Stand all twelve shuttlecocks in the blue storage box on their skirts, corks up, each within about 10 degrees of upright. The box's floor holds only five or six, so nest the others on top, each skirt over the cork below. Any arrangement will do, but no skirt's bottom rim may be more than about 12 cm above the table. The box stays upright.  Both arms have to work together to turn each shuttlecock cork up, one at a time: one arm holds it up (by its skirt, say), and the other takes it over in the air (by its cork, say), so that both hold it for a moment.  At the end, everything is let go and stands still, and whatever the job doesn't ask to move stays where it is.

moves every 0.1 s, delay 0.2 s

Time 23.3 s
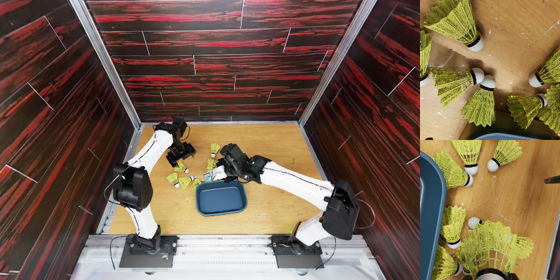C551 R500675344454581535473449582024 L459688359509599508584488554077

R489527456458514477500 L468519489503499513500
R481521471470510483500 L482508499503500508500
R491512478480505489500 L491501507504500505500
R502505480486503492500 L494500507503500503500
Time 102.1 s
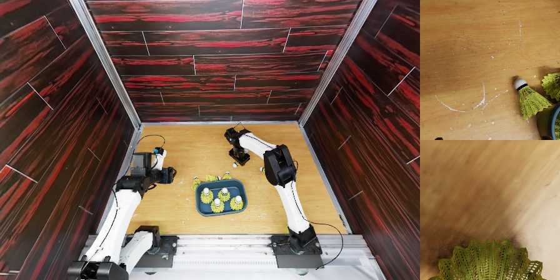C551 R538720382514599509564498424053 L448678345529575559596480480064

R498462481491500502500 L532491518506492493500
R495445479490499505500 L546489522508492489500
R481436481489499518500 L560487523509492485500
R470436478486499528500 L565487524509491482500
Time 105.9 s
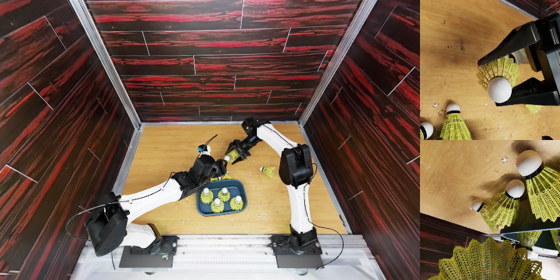C551 R519689368431568475553523418053 L507675353550552569579441487064

L531499536505505494500
L525500533504502496495
L517503524502500498495
L509497513502500499490
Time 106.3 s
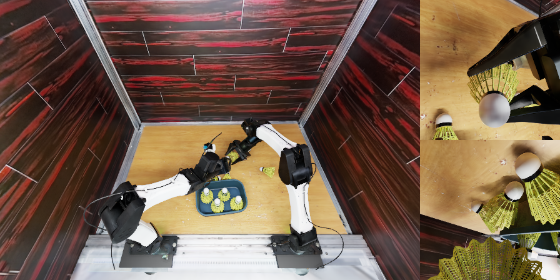C551 R519690368431568474553522418053 L515681361553552567578439486062

L505492509503500498490
L503489507503500498490
L503490506503500498490
L503490506503500498490
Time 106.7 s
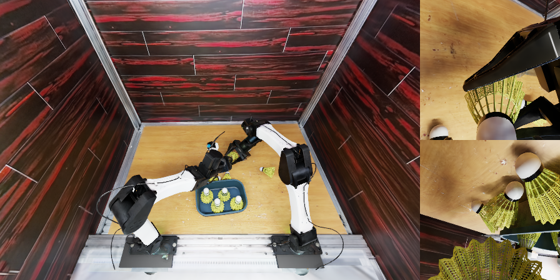C551 R519690368431568475553522418053 L516683363553553567578439486049

L503490506503500498490
L502492505502500498490
L501495504501500499490
L501498502501501500490
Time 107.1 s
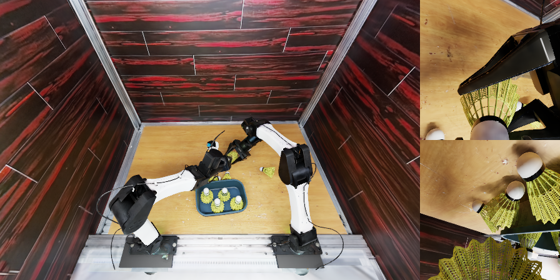C551 R519690368431568475552523418053 L517681364553551568577438485033

L502498500501501500490
L503497500501501500490
L502496499501501499490
L502497500501500499490
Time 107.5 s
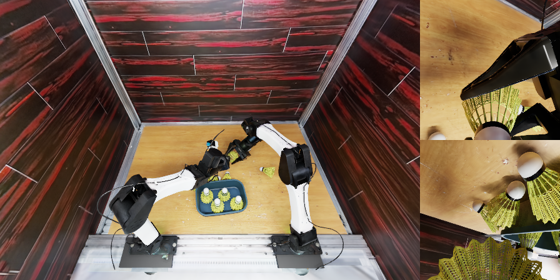C551 R519690368431568475552523418053 L516682364553551568578439485024

L502497500501500499495
L501497500501500499495
L501497501501500499495
L501497501500500499505
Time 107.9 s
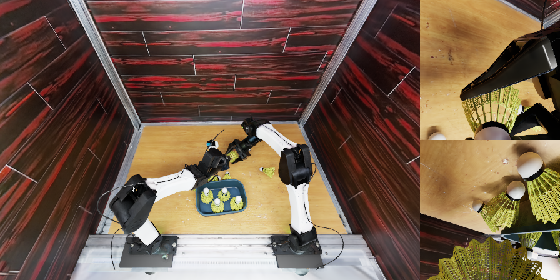C551 R519690368431568475552523418053 L516682364553551568578439485024

R503500497499499499533 L501497501
R506499496498499499533 L501497501
R513495495498497498519
R519490497499496498500 L497507497
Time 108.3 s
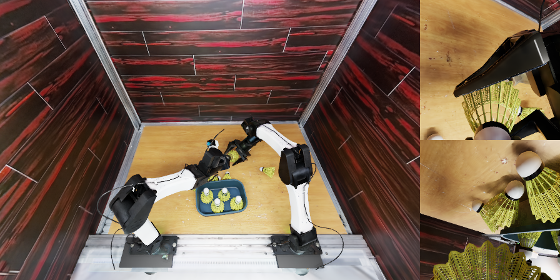C551 R519690367432568474553521418085 L517679365554548569576438484024

R531482503506493499500 L490517485491501510500
R543477508511491500500 L483525474485501518500
R556483513526484501500 L476518459479503525500
R562491514540478501500 L473504448476505529500
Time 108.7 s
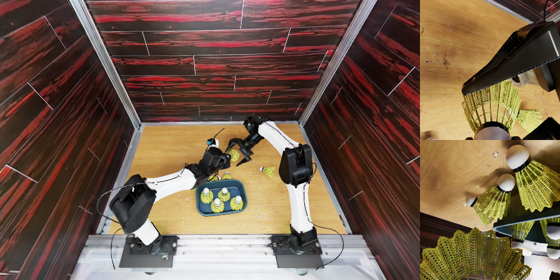C551 R525684368433570473557524421085 L516682364551554566580441487024

R569499503548471498500 L472489443477506530500
R572497495554467496500 L469486441476507532500
R574495493556464493500 L464494438475508536500
R574498493554463490500 L461501436475508539500
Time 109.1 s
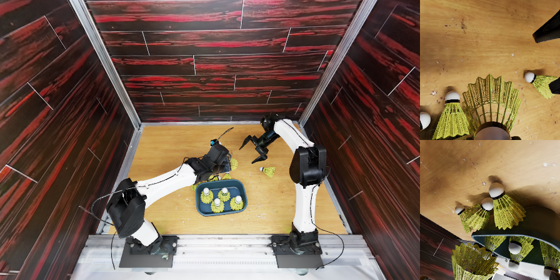C551 R546685368438577484570546445085 L515675352543574552589456489024

R568504495550462486500 L462514434475510542500
R562508497546460483500 L463524432474512545500
R547511500543456481500 L474525443479511538500
R536513504541453480500 L486519455485510529500
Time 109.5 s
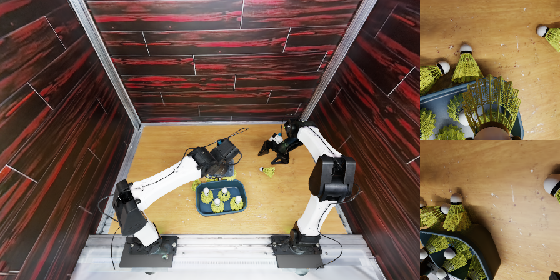C551 R569686362447585501585552491085 L513670336525591532596479484024

R528514506538450479500 L485513471491506520500
R526515507536449478500 L483508483494502514500
R525514507534450478500 L480506490496500511500
R525514506531451478500 L482505493497500509500
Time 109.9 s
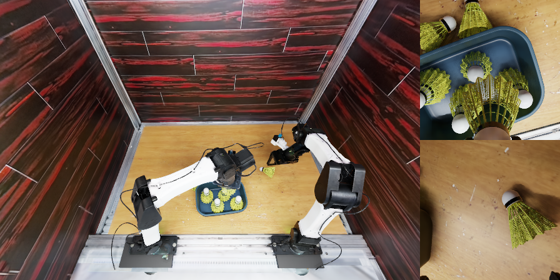C551 R577692361460591508583533545085 L515673326512597521597494476024

R519511503524461483500 L484505494497499508500
R513509499517471488500 L485505495498499508500
R508504500511482493500 L487505496498499507500
R506499502509490496500 L490504497499499506500
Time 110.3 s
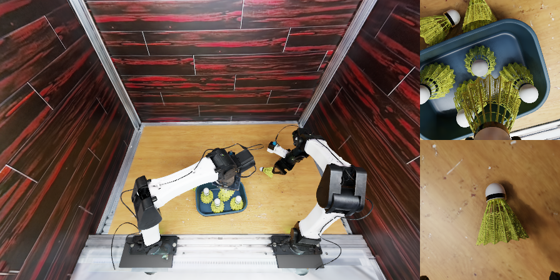C551 R581698359469594512561510579085 L513673325509598520597496476024

R505495504507495498500 L493503499499499504500
R504495503506497498500 L496502500
R504495502505499499500
R504495502505499499500
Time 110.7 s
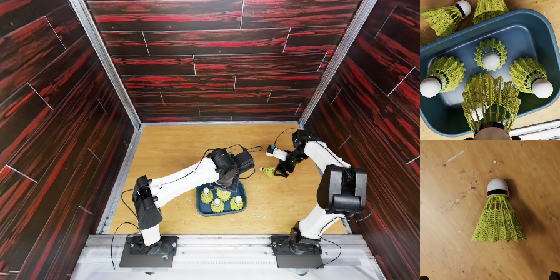C551 R582699359471595512554506584085 L510675324503598518597501476024

R503496502504500499500
R502498502
hold
hold
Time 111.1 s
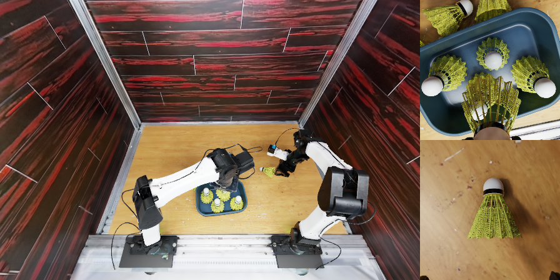C551 R583697359472595516554502584085 L510675324503598518597501476024

hold
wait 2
R499508507502500500500 L509504511501502497500
R498516515505500499500 L516509522501503496500
R495530519505500499500 L521524532502503495500
